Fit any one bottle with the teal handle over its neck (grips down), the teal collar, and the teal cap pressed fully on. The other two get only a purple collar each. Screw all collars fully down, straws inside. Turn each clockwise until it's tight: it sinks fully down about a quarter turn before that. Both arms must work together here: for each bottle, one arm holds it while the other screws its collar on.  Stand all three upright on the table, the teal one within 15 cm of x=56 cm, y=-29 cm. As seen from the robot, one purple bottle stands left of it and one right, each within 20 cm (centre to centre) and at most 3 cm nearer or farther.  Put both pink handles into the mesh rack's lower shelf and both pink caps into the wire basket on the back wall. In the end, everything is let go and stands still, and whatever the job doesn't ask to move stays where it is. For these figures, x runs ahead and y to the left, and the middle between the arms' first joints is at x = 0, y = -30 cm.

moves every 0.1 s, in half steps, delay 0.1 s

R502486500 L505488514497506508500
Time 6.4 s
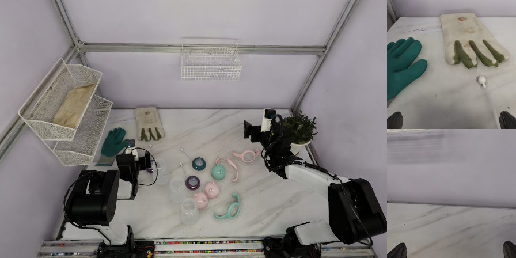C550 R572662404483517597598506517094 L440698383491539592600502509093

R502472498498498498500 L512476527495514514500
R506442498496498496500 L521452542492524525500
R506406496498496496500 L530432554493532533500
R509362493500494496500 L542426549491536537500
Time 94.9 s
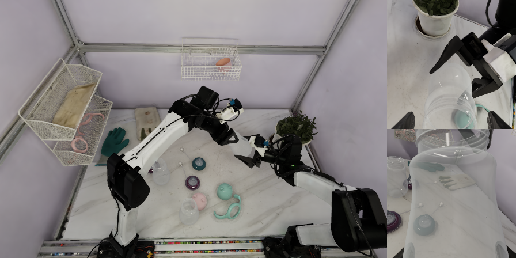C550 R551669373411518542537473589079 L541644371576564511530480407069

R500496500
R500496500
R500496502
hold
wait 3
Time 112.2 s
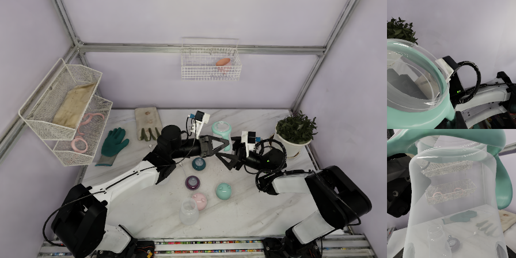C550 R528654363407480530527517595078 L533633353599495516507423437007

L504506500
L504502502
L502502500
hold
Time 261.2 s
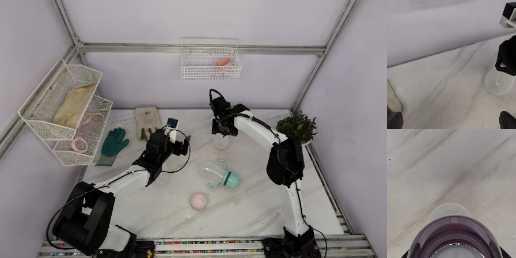C550 R542690410508588546599498487066 L491666388541528587590499457093

L502496498
hold
L502496500
L502496502
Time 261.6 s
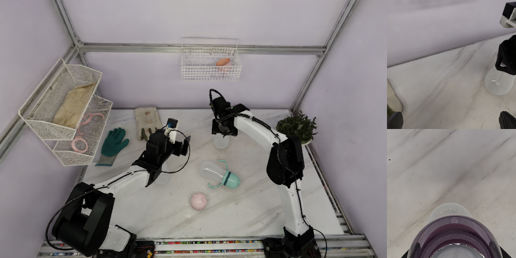C550 R542690410508588546599498487066 L491666387541528587590499457093

L502496502
L502496502
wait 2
R502500500498500500525
R502500500498500500525
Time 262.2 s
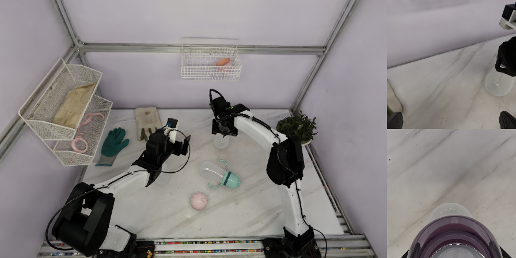C550 R542690410508588546599498487067 L491665387541528587590499457093

R502500500498500500522
hold
R498494502
R498492504
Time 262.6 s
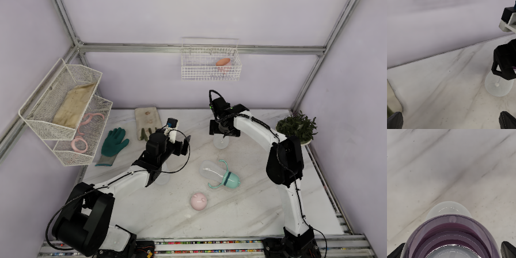C550 R542691410509589545599496487089 L491665387541528587590499457093

R496492504
R496492504
R496496502
hold
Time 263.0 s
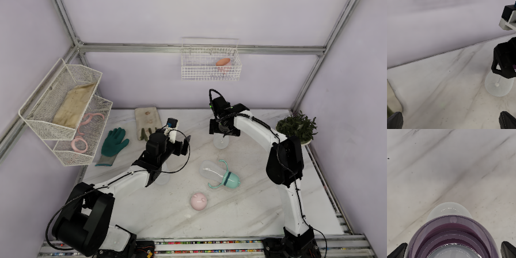C550 R542690410508588546599497487089 L491665387541528587590499457093

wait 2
R497478488 L513506493499504510500
R494456478 L527512488496508520500
R495432464 L540520479494514531500
R494414452 L546522476491518539500
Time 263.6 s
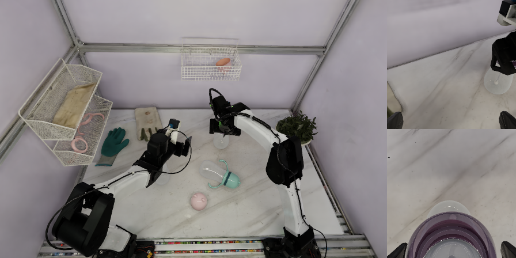C550 R542688409509589545599497488089 L493666386542529586589503455093

R498416452 L534524479491514537500
R509406441506504504500 L532528477491514539500
R519404434506504504500 L532536475489516543500
R523416436506504504500 L530536478489514539500
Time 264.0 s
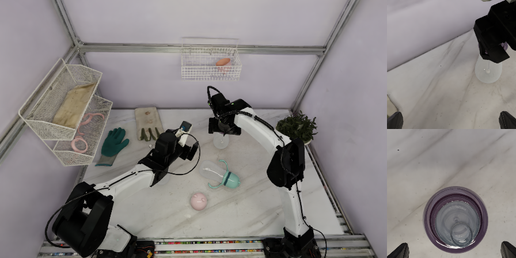C550 R540680403508590544599497489089 L501667383545537581583515447093

R540424443502500502500 L532538475489516543500
R556436453498496498500 L536540471488518547500
R551454466496494498500 L526536476489514539500
R563454481496488498500 L522534476491514537500
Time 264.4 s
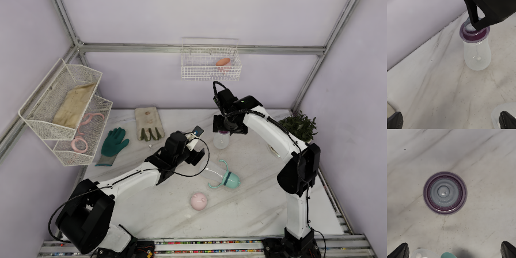C550 R544669396506589545600498491089 L508670379545547576574528438093

R572454492494482500500 L516536479491512537500
R582448499492478501500 L522534476489514539500
R560452497496480502500 L518526480490510531500
R554444496500476504500 L517526481492510531500
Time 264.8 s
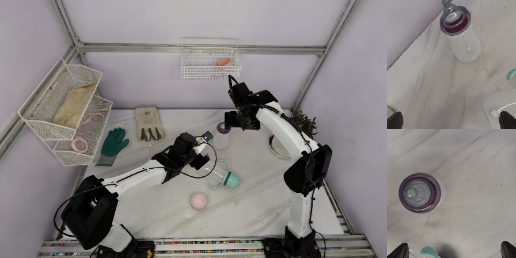C550 R556665397504591541600498495089 L513672376543556571564537432093

R557446491500472506500 L514530479491510533500
R568438495500468506500 L522534476491514537500
R558438495504476506500 L517528481492510531500
R558438493506474506500 L518532476491514537500
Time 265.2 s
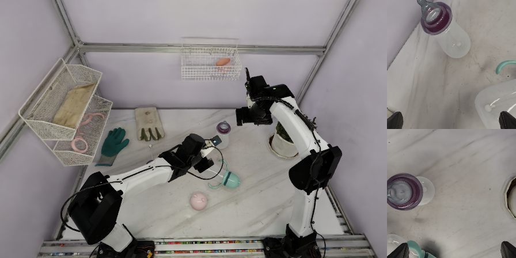C550 R566661399499592539600499505089 L517675373540562567554543428093

R557444487504470506500 L524536472489516543500
R541452485502474506500 L522530474491514537500
R525458486504482504500 L522536468491516543493
R501472484504488504500 L519542464490518549493
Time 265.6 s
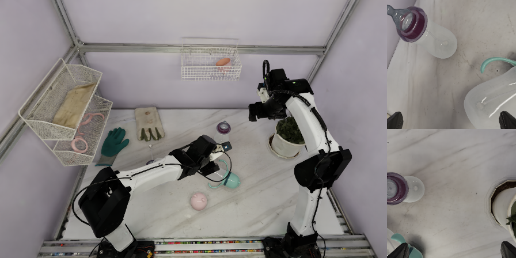C550 R576655400494592539599501514089 L523677370536569562541548423091

R489484483502490504500 L529544462490520555500
R491484485502494504500 L533546455489524559500
R493484485502496504500 L524548454489524561500
R493484487 L518546454489522563500
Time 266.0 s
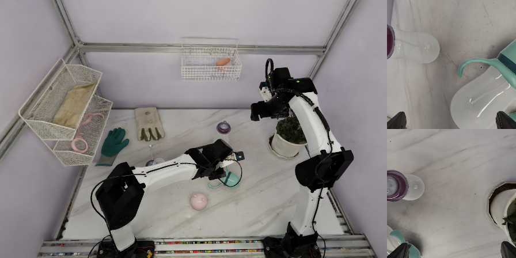C550 R576654400492592539598502518089 L532681365528577557520553418086

R495486488 L514546455489522563500
R498494494 L512546453489524565500
L510544453489524565500
R502506502 L506544453489524565500
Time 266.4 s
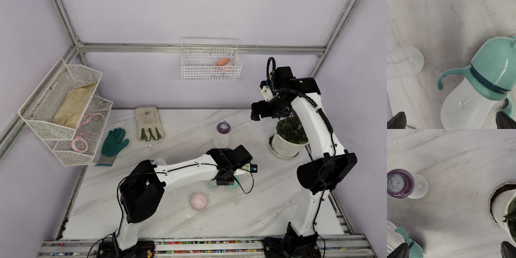C550 R575651398490591540598503519089 L542685359516584552496553415086

R502506504 L491534465492516553500
R502504504 L483532467492514551500
R502504504 L479528470492512547500
R502504504 L490524473493512543500
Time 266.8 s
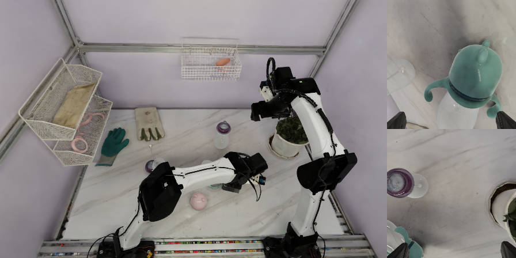C550 R576651398490591540598503519089 L547689355505587549477548415086

R500504502 L486526473493510541500
R500504504 L478522476495508535500
R500504502 L474520480495506533500
R500504502 L474518482496506530500
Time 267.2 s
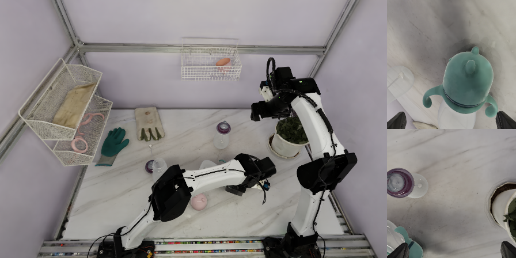C550 R576651398490591540598503519089 L550691352498588547468544416086

R500504502 L480518482496506530500
R500504502 L482522479494508531500
R500504502 L482522479494508531500
R500504502 L477520484496504528500
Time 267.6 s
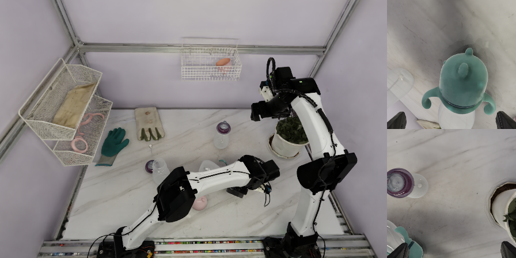C550 R576651398490591540598503519089 L551691351494588547463542417086

R500504502 L473516486496502524500
R502504502 L471512490498502520500
R500504502 L471510492497500518500
L473510492497500518500
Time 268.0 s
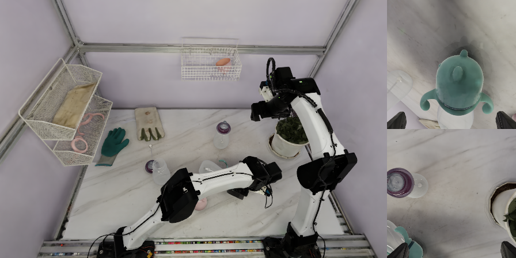C550 R576652398490591540598503519089 L552692350491588547460540417086

L473510492497500518500
L477510492497500514500
L481510493497500512500
L490506495498500506500
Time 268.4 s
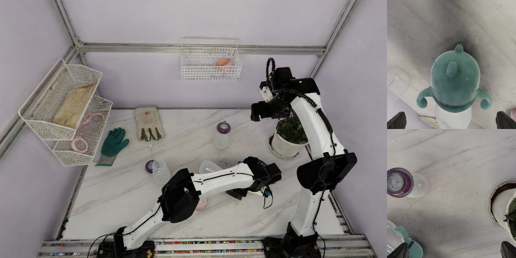C550 R576652398490591540598503519089 L549693349487588546458537417086

L494504498
hold
hold
hold
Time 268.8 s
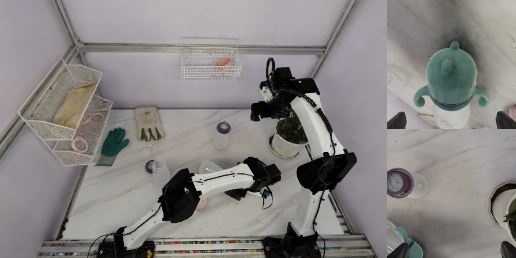C550 R575652398490591540598503519089 L548693349485588546457536417086

L499516508
L497532516
L494548525
L498548528
L499544534
L501534534
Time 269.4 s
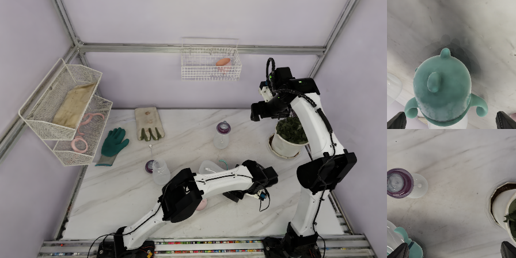C550 R575652398490591540598503519089 L547699350484588545456535417086

L500530530
L502526524
L500526522
L498526520
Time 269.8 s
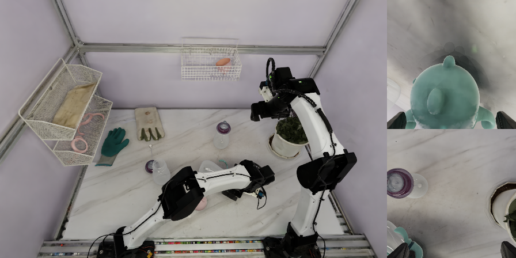C550 R575652398490591540598503519089 L547703352485587546456536418086

L496522520
L496522520
L496522520
L495520516
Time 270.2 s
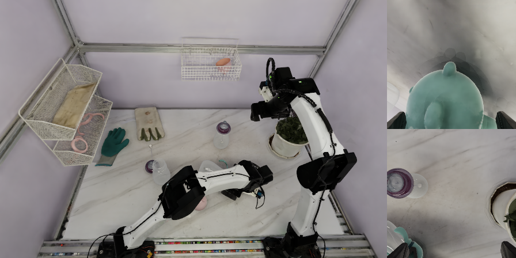C550 R575652398490591540598503519089 L547705354485587546456536418086

L495516514
L497510512
L497508512500498500460
L497508510500496500460
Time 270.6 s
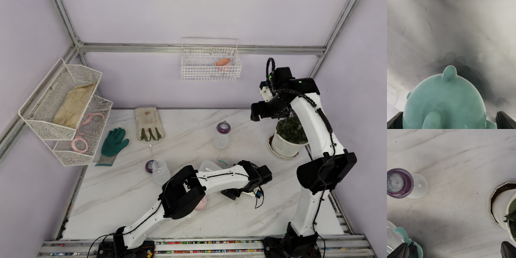C550 R575652398490591540598503519089 L547707355485587546456536418077

L497508510498496500460
L497508508498498500460
L497508508498498500460
L496508504
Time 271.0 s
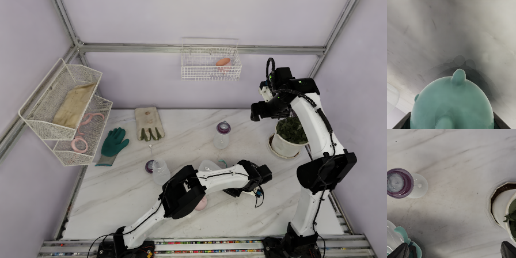C550 R575652398490591540598503519089 L547707355485587547456537418068

L498508500
L500508498
L500508498
L500508498
L500508498
L500506498
L500508498
L500490500
L500472500
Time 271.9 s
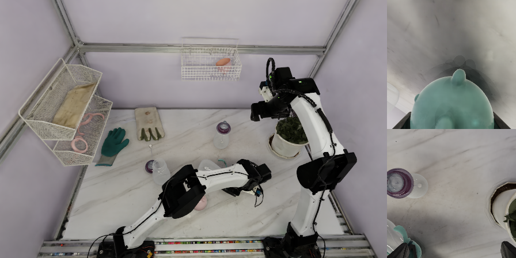C550 R575652398490591540598503519089 L547707356485587547457537418068

L498442500
L498414498500500498490
L495394508499496486490
L487388519498492478490
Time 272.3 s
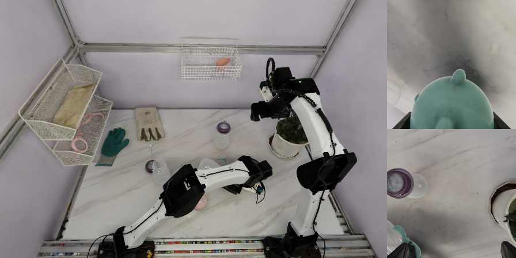C550 R575652398490591540598503519089 L547703357484588544458535416068

L474392532497488466490
L471380544500486454490
L476374548503486444490
L484378549505488437490
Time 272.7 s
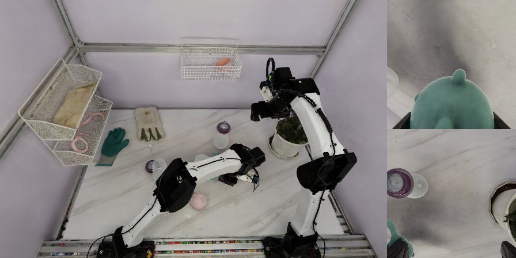C550 R575652398490591540598503519089 L541697363489592537469533411068

L492394547507490435490
L494404547507492435490
L496410548507492433490
L496406552511492431490
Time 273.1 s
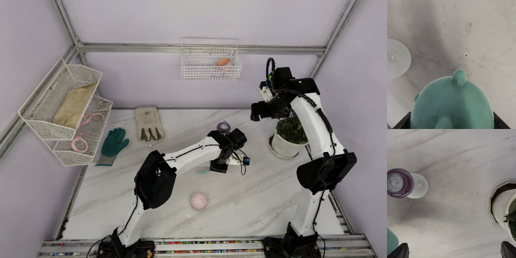C550 R575652398490591540598503519089 L533690371508594534487535407068

L496402550513492431490
L496398548512494429490
L500392548514492429490
L500390548514492427490
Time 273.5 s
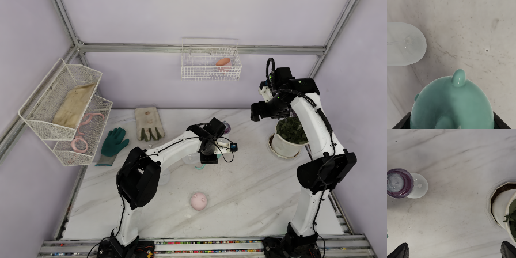C550 R575652398490591540598503519089 L526687379527591533504533406068

L500388548514492429490
L500386548514492429490
L500384548516492428490
L500382548516492428490
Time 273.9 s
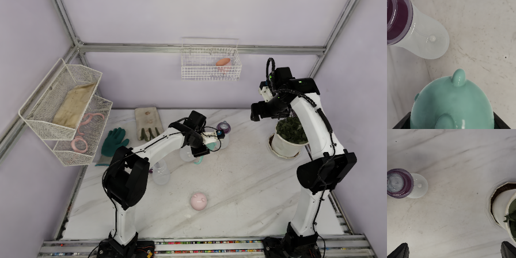C550 R575652398490591540598503519089 L519684387546582534521527406068

L500384548518490428490
L500382552518490428490
L498390554518490430490
L499398556517492432490
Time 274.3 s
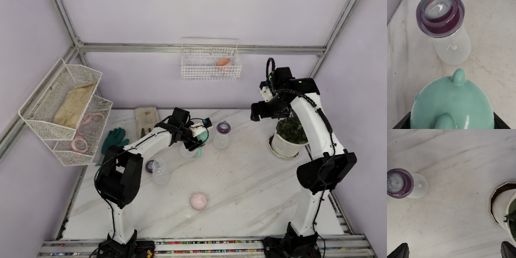C550 R575652398490591540598503519089 L513680395562568539538517409068

L509406539518496446490
L513420535516500453490
L514436529515500459490
L510444529513500461490
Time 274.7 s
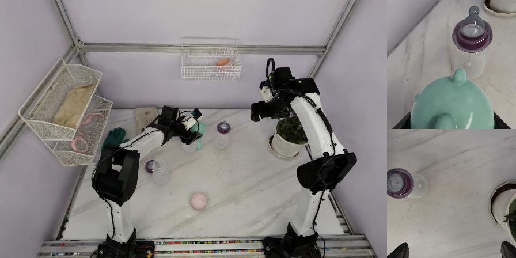C550 R575652398490591540598503519089 L510676402572554544548508412068

L504448528513500465490
L510440519516502473490
L513436515518504476490
L513436511518504478490
